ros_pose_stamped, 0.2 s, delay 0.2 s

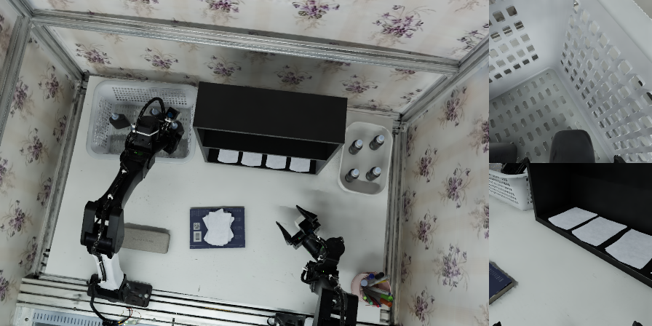R 333 -184 94, 63 75 -20, 77 -64 0, 77. L 548 239 70, 66 -26 -71, -38 -93 0, 49. Camera 157 -62 1481, 22 4 -97, 20 -98 1
right_pose: {position: {x: 0.3334, y: -0.1837, z: 0.0941}, orientation: {x: -0.702, y: -0.326, z: -0.574, w: 0.269}}
right_gripper: {position: 0.0769}
left_pose: {position: {x: 0.5477, y: 0.2395, z: 0.0699}, orientation: {x: 0.906, y: -0.178, z: 0.376, w: 0.072}}
left_gripper: {position: 0.0489}

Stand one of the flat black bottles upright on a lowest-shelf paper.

right_gripper: {position: 0.0776}
left_pose: {position: {x: 0.5477, y: 0.2395, z: 0.0699}, orientation: {x: 0.906, y: -0.178, z: 0.376, w: 0.073}}
left_gripper: {position: 0.0349}
